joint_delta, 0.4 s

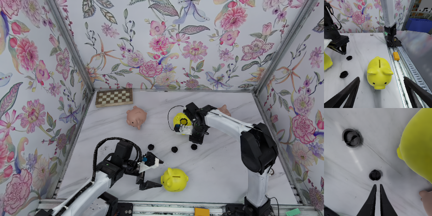R joints 33 114 88 -61 -1 -40, 322 -92 60, 4 3 -100, 96 -29 2, 8. L joints -25 51 22 -18 61 41, 124 86 139, -5 -93 -36, -100 5 2, 94. Camera -136 62 884, 64 2 -77, 1 -100 -1

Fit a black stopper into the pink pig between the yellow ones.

R503511515465503490499 L500500501497500501500
